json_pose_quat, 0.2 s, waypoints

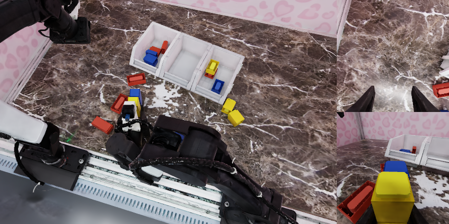R 203 118 34, 95 28 -14, 29 -96 2, 43. L 336 334 151, 38 12 -92, 29 -96 0, 51. Camera -93 -75 714, 42 11 -90, 27 -96 1
{"right": {"position": [0.203, 0.118, 0.034], "rotation": [0.088, -0.747, -0.115, -0.648], "gripper": 0.043}, "left": {"position": [0.336, 0.334, 0.151], "rotation": [0.030, -0.968, -0.145, -0.201], "gripper": 0.051}}

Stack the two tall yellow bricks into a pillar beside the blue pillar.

{"right": {"position": [0.203, 0.118, 0.064], "rotation": [0.089, -0.748, -0.105, -0.650], "gripper": 0.044}, "left": {"rotation": [0.028, -0.969, -0.142, -0.202]}}
